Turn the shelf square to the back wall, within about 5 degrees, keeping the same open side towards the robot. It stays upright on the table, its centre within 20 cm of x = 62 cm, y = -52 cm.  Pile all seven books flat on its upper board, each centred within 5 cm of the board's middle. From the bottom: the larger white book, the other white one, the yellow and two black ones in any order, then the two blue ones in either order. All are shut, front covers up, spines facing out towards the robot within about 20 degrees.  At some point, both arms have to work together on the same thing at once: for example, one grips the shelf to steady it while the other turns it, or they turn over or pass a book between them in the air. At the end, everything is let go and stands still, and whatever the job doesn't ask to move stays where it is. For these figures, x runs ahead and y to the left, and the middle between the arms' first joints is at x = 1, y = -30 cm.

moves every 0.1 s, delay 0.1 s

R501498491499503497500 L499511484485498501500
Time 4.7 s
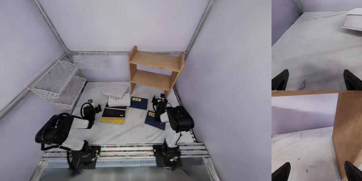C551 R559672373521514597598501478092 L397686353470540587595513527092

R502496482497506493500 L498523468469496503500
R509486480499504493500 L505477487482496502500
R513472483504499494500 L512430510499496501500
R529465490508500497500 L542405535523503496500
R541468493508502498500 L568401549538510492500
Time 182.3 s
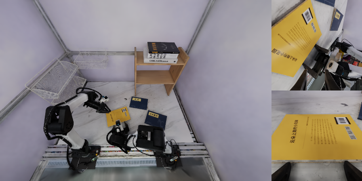C551 R463695312471543586594496534090 L444669328581556485555417491026

hold
hold
hold
R503499499500501499460
R506498498500501497460
R508494495500501496460
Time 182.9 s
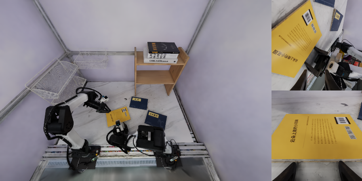C551 R463695311471543585594496534062 L444669329581556485555417490026

R510490494499501495460
R509487492498497491460
R508485491497494487478
R509496486492485476500
R510508481487476466500
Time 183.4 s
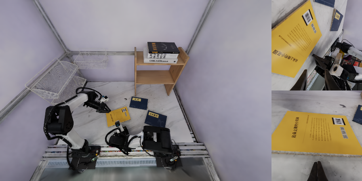C551 R466691308472549583591487538000 L444669329581556485555417490026

R515514476482470460500
R520516474480467457500
R528513471478466458500
R534510469476465460500
R541504464473465463500
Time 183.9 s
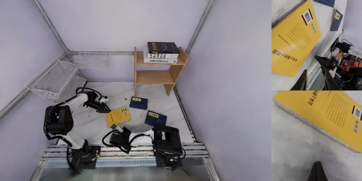C551 R473694297477580556555463575000 L444669329582556485555417490026

R546499460470464465500
R550491455468464469500
R553485451466465471500
R547479454468469478500
R539475459470473485500
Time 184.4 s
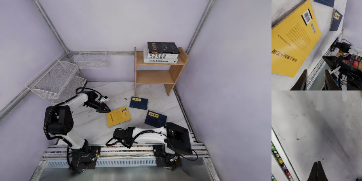C551 R488690284492597521513480597000 L444669329582556485555417490026

R520486476480482494500
R504498490489490501500
R496514498496496503500
R494525502499500502500
R502527501499501499500
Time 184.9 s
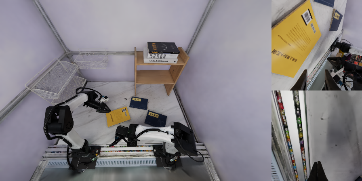C551 R493686278494600503495496600000 L444669329582556485555417490026

R507526500498501495500
R507520500498501495500
R505514500498501496500
R504510501498501497500
R503509501498501497500
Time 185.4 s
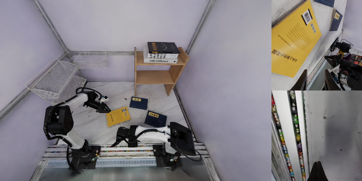C551 R494691278495600503495497600000 L444669329582556485555417490026

R504509501498501497500
R504509501498501497500
R504508500498501497500
R503505499
R501502499
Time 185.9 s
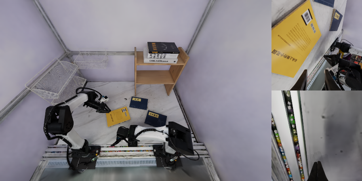C551 R494693278496600502496498600000 L444669329582556485555417490026

hold
hold
hold
R501502500
R501503499
R501505499
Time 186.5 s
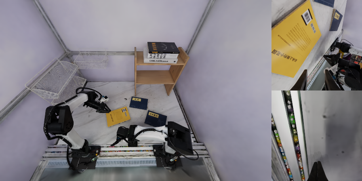C551 R495694278497600501497498600000 L444669329582556485555417490026

R500507499
R499508500
R499509500
R498507499
R498505500
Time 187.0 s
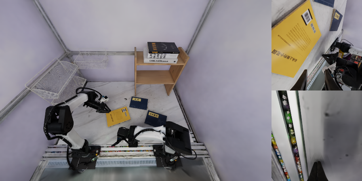C551 R495697278498600501497499600000 L444669329582556485555417490026

R498503500
R498503499
R499503499
R499503499
R499503499
R499503499
R499503499
R499503499
R499503499
R499503499
R499503499
R499503499
R499503499
R500501499500500499500
R501499498
R500496491500502499500
R499494485500503500500
R498494475500503501500
R497495467
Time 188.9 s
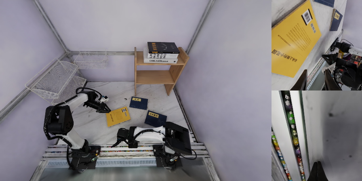C551 R495697276498600501497499600000 L444669329582556485555417490026

R498497472501502502500
R498500479501501502500
R498502490501502503500
R497504494501501503500
R500506495
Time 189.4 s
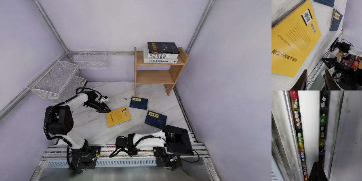C551 R495697267498600502496498600000 L444669329582556485555417490026

R503508495500500500500
R502508495
R502508495
R503508495
R502508495
R502508495
R502508495
R502508495
R502508495
R503508495
R502508495
R502508495
R502508495
R503508495
R505504496499501498500
R507501496499501497500
R506497492499502498500
R503492488500504499500
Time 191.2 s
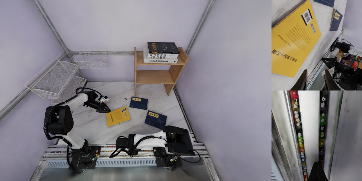C551 R495697267497600502496498600000 L444669329582556485555417490026

R502492477499504500500
R500492469500504501500
R498493469500503502500
R497493471500502502500
R496494477498501503500
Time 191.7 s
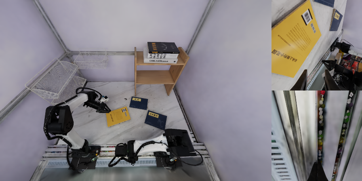C551 R496697260499600505497495600000 L444669329582556485555417490026

R495496476495499503500
R494499476492499503500
R494503476491499503500
R495506476490499502500
R497509476490498502500
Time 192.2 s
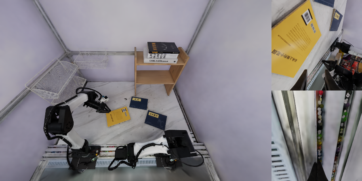C551 R496697260498599511497489599000 L444669329582556485555417490026

R498510476490498501500
R500512477490498500500
R500512477490498500500
R500511476490498500500
R500511476490498500500
R500512477490498500500
R500512476490498500500
R500512476490498500500
R500511476490498500500
R500511477490498500500
R500512476490498500500
R500512476490498500500
R500512476490498500500
R500511477490498500500
R500511477490498500500
R500500500500500500500
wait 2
R499500498
R504496500500499498540
R509491502501499496540
R507480502500502497540
R505471496498502500540
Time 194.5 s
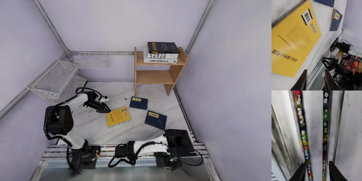C551 R496696266500598519499481598046 L444669329582556485555417490026

R489454509501511512540
R473443518504518524526
R457444536512527535509
R448450547517534541500 L500500499
R449463549519536543500 L499501500501502500500
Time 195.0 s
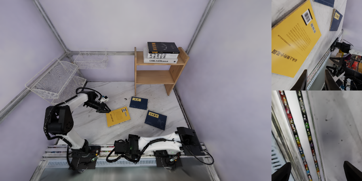C551 R490683271485596523519480596090 L444669329582556485555417490026

R450469550520537544500 L499501500501503499500
R457472550520537543500 L495508513501506497500
R459470551520538544500 L491515524501508495500
R460470551520538544500 L487524538501507494500
R464473550520538542500 L487528541501506494500
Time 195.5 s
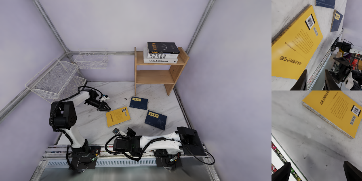C551 R476678287463576553562477575090 L442673335582554481553416488026

R467476548520537541500 L490528533502504496500
R469476547520536540500 L494527524503502497500
R472483541517530535500 L497525511
R473487535515525531500 L498526508
R475494524510516524500 L499521506501500499500
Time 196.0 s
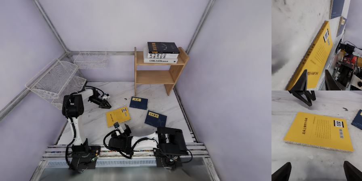C551 R466682302468552579589488544090 L439686347583551479550414487026

R477500516507509518500 L499515504
R484505511505505513500 L500507502
R488510510504504510500 L500503501500500499500
R495511509504504506500
R501513508504504503500
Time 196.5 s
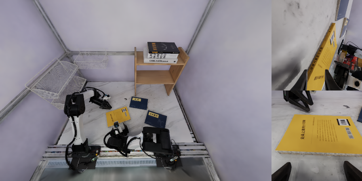C551 R462691306469546583593494537090 L438690348583551479550414487026

R501504506504504503500
R499496505504503504500
R498492504503503504500
R499492504503503504500
R498492504503503504500
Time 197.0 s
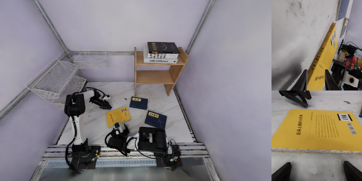C551 R463695307470546584593493537090 L438691348583551479549414488026

R498492504503503504500
R498492504503503504500
R499493504503502503500
R499494503502502503500
R499496502
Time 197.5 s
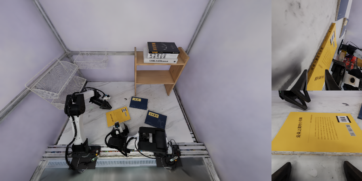C551 R462694308471544585594495535090 L438691348584550479549414487026

R499498500
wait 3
R498500501 L500501500
R497501502 L500503500501500500500
R497504505 L500505498
R496505507500499500500 L501507496502500501500
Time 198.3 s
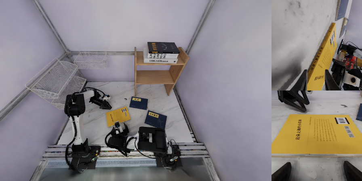C551 R462693309471543586594495534090 L438691348584550479549414488026

R496504509 L502507493
R495503508 L503505490
R494501506 L503501489500500501500
R494501504500498499500 L504497488500501501500
R494501503 L502497487498502503500
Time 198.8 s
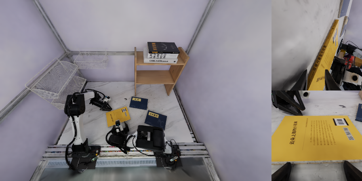C551 R463695312473541587595495532090 L439693345585548478547412490026

R494501502 L501497485497502504500
R496501503499498500500 L501497486497502504500
R496501503 L501497485496502505500
R497501502 L501497486496503505500
R496501502 L501497486496503505500
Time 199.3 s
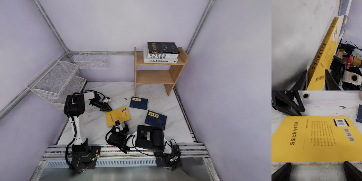C551 R462694313473541587595495532090 L439693343585548478547412491026

R496501502 L501497486496503505500
R497501502 L501497486496503505500
R497501502 L501497486496503505500
R497502502 L501497486496503504500
R498502502 L501497486496502504500
R499502502 L502497487495502503500
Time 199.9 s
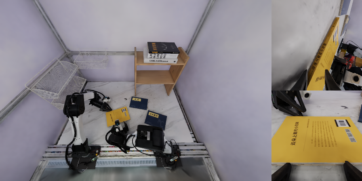C551 R461694313471541586594496533090 L439693343584550478549413489026

R501501502 L503497488494501501500
R501501502 L504497489493501500500
R502502502 L504497489493501499500
R502502502 L504497489493501499500
R502501502 L504497489493500499500
R502502502 L504497489493500499500
R502502502 L504497489493500499500
R502502502 L504497489493501499500
R502501502 L504497489493501499500
R502502502 L504497489493501499500
R502502502 L504497489493501499500
R501501502 L503498487492501500500
R500500502 L502498486491501501500
R500499503500501500500 L501498485491501501500
R500499503 L501499484490502502500
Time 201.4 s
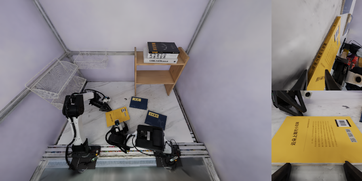C551 R461694313470542586594496534090 L438693343582553478551415488026

R500499503 L502498485490501501500
R501500503 L502497485491501500500
R501500503 L503495485491501500500
R501500503 L503494485491500499500
R501500503 L504492485491500499500
R501499503 L504489485492500498500
R502499503 L504487485492500498500
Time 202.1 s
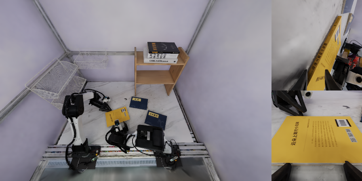C551 R461694312470542586594496535090 L438693343581554478552416487026

R502499503 L505485485493500498500
R502500503 L505484485493500498500
R502499503 L505483484493500498500
R502499504 L506482483493500498500
R502499504 L506481483494500498500
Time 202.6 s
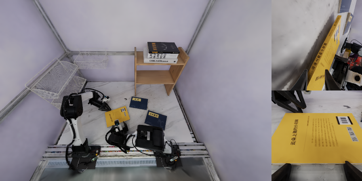C551 R460694312470542586594496535090 L438690342581555480553417484026

R503499504 L506480482494500498500
R503499504 L506481482495500498500
R503499504 L507482481495501498500
R503500504 L506482481495501498500
R504500505 L506483481495501498500
